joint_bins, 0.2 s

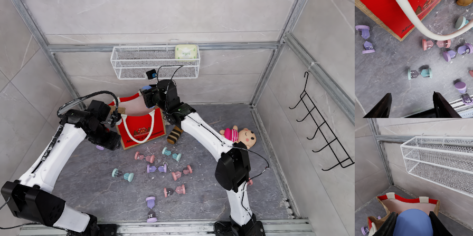R joints 38 117 113 -6 0 3, 494 77 368, 78 60 -19, 60 -80 -6, 43. L joints -14 88 90 -77 2 8, 306 228 227, 23 -9 -97, -37 -93 0, 55. Camera -110 -51 897, 64 -1 -77, -2 -100 -1

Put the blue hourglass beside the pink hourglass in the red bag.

128 154 170 117 128 128 0 128 128 128 128 128 128 156
